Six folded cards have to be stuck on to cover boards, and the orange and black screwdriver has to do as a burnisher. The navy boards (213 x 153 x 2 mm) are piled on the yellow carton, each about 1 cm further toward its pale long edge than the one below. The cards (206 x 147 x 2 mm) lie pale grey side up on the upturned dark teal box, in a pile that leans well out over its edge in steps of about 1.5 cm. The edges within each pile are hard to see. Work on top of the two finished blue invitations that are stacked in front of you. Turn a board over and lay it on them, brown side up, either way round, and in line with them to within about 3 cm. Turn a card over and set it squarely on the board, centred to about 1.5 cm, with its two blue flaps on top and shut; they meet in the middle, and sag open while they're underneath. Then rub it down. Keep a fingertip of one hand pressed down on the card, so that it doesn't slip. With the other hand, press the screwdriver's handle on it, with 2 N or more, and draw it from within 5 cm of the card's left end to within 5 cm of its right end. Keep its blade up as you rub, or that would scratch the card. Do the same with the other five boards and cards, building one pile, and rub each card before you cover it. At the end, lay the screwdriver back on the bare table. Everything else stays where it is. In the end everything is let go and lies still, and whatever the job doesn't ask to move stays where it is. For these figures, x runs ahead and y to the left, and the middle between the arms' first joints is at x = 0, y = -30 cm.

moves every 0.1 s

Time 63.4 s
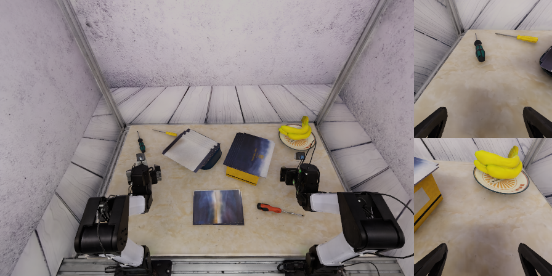C548 R597701382513548587599491491087 L423700382472543586596509527087

R494508495494497505500 L508508495496501489500
R488516489488495511500 L517516490493501478500
R481514485483492520463 L530512485491501461463
R478504485481491527463 L540502482492500449463
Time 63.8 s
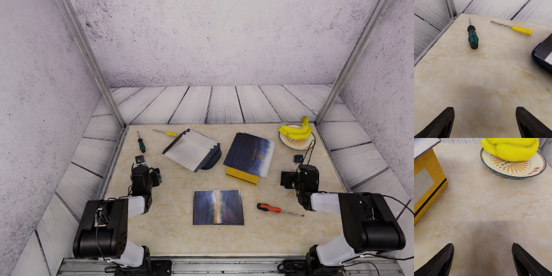C548 R594706378503560580600500496061 L428704379482553583596491526060

R478484489482492535479 L547482483493499439480
R475474489481491540500 L550470485493498433500
R473468485478490544500 L551463484490498430500
R470465481475489547500 L552461482488499428500
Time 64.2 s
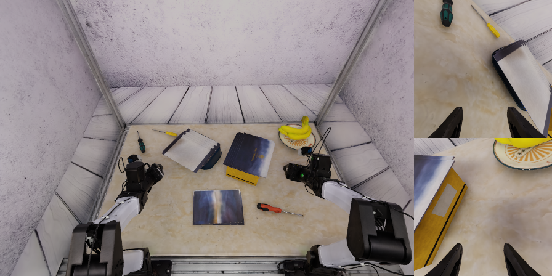C548 R591698379476567570594534500051 L441693376515555582573438529050

R468461478473489550500 L547463484487501435500
R468458476471489552500 L542461487489501442500
R471460479471489553500 L533468495492502457500
R474458482471490553500 L526474500495502469500
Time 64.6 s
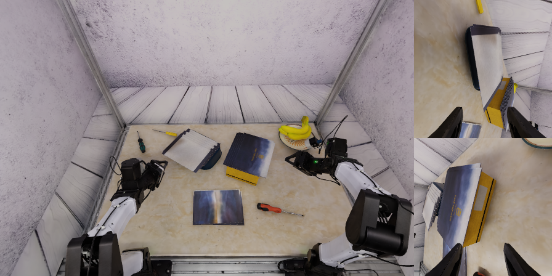C548 R588686379446563556574567496051 L451685373540549578535414536050

R478463490477493546500 L520484504497502481500
R481467498482495539500 L516491507498502489500
R482479500487497528500 L512493507500502494500
R484487504491498520500 L508491506502502497500
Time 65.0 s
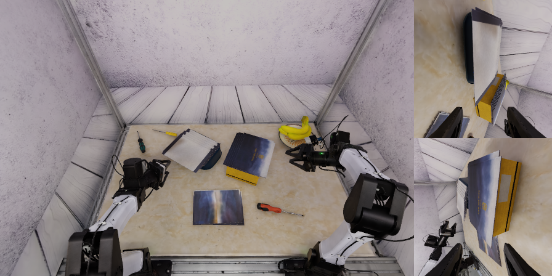C548 R584679380423548542546587485051 L455685373547547575522412542050

R485493500494498513500 L505488505503502498500
R487495499496498509500 L504488505504502499500
R489494499498497506500 L504489504503502499500
R491495499499498505500 L504490504503502499500
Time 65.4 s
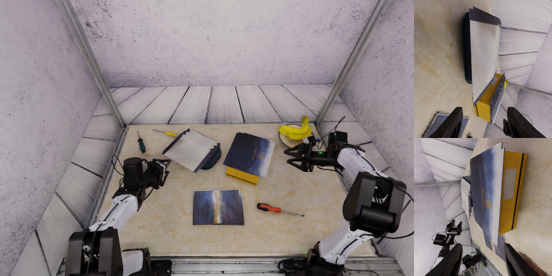C548 R582678380420544540540590481051 L456684373547547575522412541050

R494495499499498505500 L503491503503502499500
R495496500499498504500 L502494502
R495496500500498504500 L501497501
R495496500500498504500
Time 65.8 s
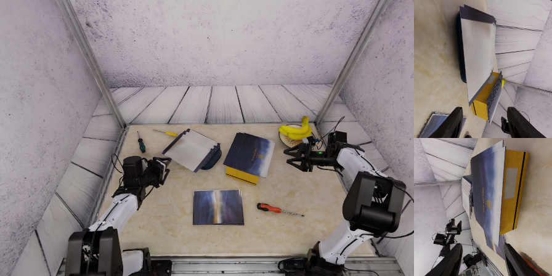C548 R581678380419543540539590481051 L456682374549544575521410539050

R496496499500499503500
R497496499
R498497500
hold
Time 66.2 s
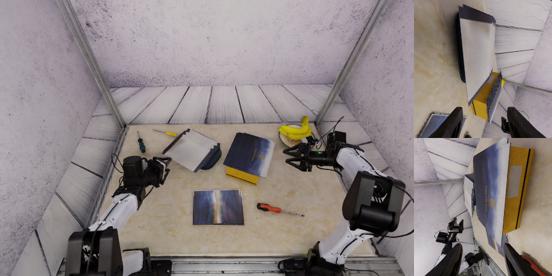C548 R580677380418541539537591481051 L457681374549544575521410539050

hold
hold
hold
hold
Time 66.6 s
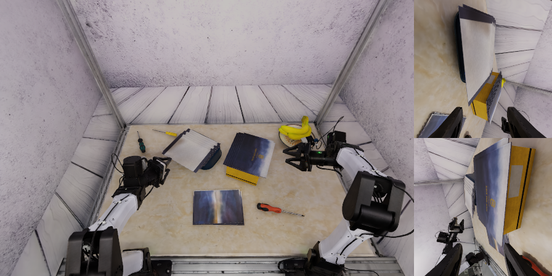C548 R580677380418541539536591481051 L457681374549544575521410539050

R501497506504501502500 L500494504505500499500
R502495512507502504500 L501487509511500498500
R501496515511502507500 L502487512516501496500
R501501515512503509500 L502492511518501494500
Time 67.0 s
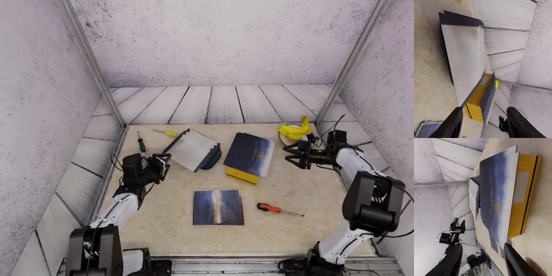C548 R580676382417536542532593485051 L457678378551535579520406529050

R501508511511503511500 L502505506516501493500
R501509510511503512500 L502509504515501492500
R502507509512502511500 L501508504516501492500
R502506509512501510500 L500505504517501493500
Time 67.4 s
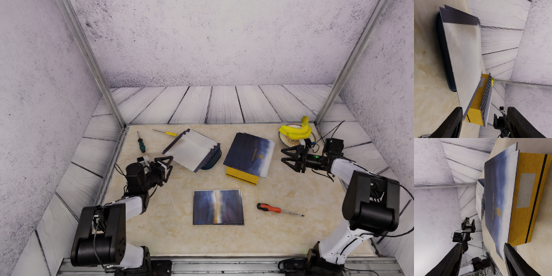C548 R578681384414523545520597490051 L458685380554524581513403520050

R504507508512501509500 L499503502517501493500
R505508507511500509500 L499502500517500493500
R506508505510500508500 L499508500512499494500
R506506504510500506500 L500515500507499495500
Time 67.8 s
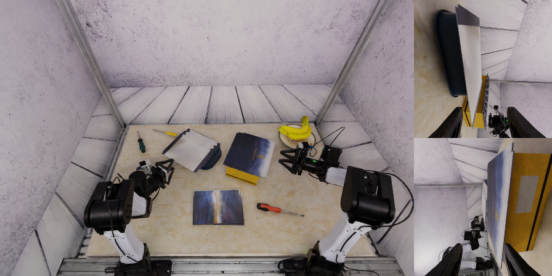C548 R578686385412511546509599494051 L458692381555513582507401511050

R506506502509500505500 L503515504503499497500
R506508501508501504500 L505516507501498498500
R504511503506502503500 L508509513
R502514504504503502500 L511505517502498499500
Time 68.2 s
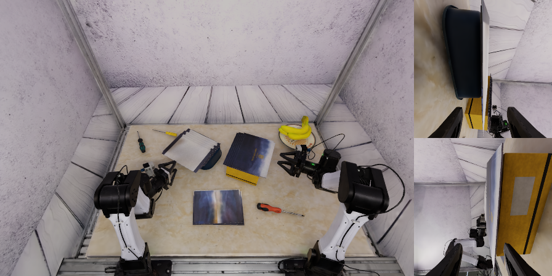C548 R578690386411504545503600497051 L461698384556512582505401511050

R496511506504504501500 L509503516
R490509507503504500500 L507504514500498499500
R485507508503504499500 L504505509
R482506509503504499500 L503505506
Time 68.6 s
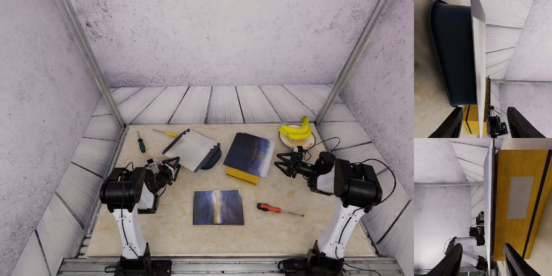C548 R574693387410503543502600497051 L464697389557509581504400508050

R485507509502504499500 L501507502
R489508509502505499500 L499508501498498500500
R495507508502505499500 L498508500498498500500
R498505507502505499500 L498506500498498500500
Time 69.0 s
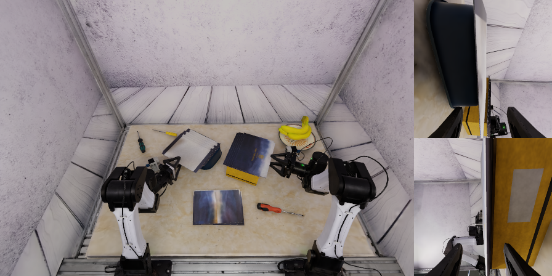C548 R569695387409503542501600496051 L464698389557510581504400509050

R501504507503505499500 L498505499
R502502507503505499500 L498504499
R503502507503505499500 L498504499
R503501506503506499500 L499504498
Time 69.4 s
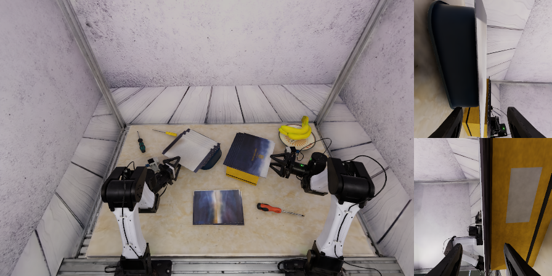C548 R569695387409503542501600495051 L464698390556510582504400509050

R504501506504506499500 L499504498
R503501506503505498500 L500504497
R503502504502504499500 L501503498
R502501502501503499500 L501502498
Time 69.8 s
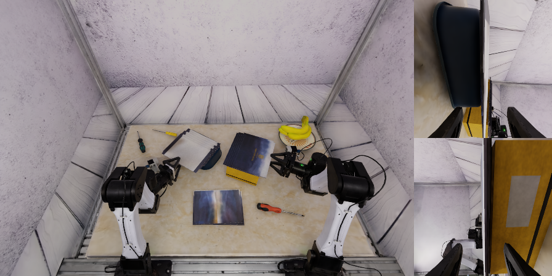C548 R569695389411503545502600498051 L464699389556511582504401510050

hold
hold
hold
hold
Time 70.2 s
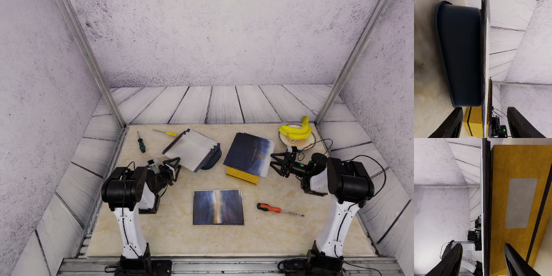C548 R570696389411503546502600498051 L464699389556511582504401511050

hold
hold
hold
R500499500500500500460 L500500500500500500460
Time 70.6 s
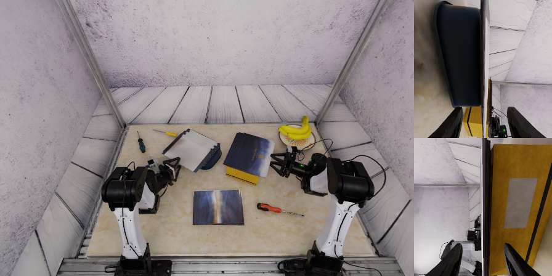C548 R570696389411503546502600498042 L464699389556511582504401510041

R500499500500500500460 L500500500500500500460
R500499500500500500467 L500500500500500500468
R500499500500500500488 L500500500500500500488
hold
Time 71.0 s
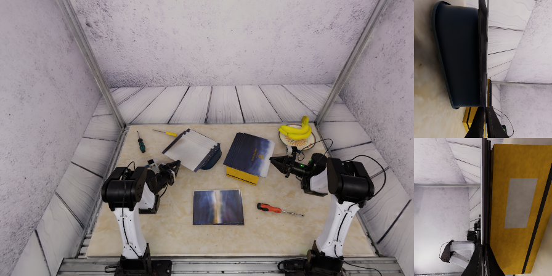C548 R570696389411503546502600498002 L464698389556510582504401510002

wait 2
R500498500 L500502500
R500497500500500501499 L500502500
R500489500500500503499 L500498500498500499498
R500482500501500505499 L500494500
R499477501502502504499 L500488499
